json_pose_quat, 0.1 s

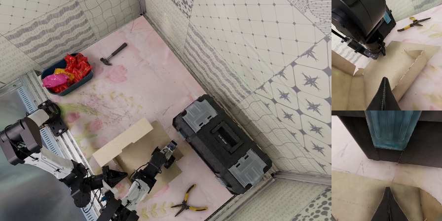R 392 -181 15, 77 17 -62, 22 -98 0, 0. L 150 -153 68, 88 -38 -27, -47 -64 -62, 0. Camera 329 -209 938, 16 21 -96, 80 -60 1
{"right": {"position": [0.392, -0.181, 0.015], "rotation": [0.045, -0.894, -0.099, -0.435], "gripper": 0.000}, "left": {"position": [0.150, -0.153, 0.068], "rotation": [0.086, -0.679, 0.418, -0.597], "gripper": 0.000}}

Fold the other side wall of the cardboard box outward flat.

{"right": {"position": [0.372, -0.200, 0.033], "rotation": [0.056, -0.905, -0.130, -0.400]}, "left": {"position": [0.144, -0.158, 0.057], "rotation": [0.073, -0.677, 0.439, -0.586]}}
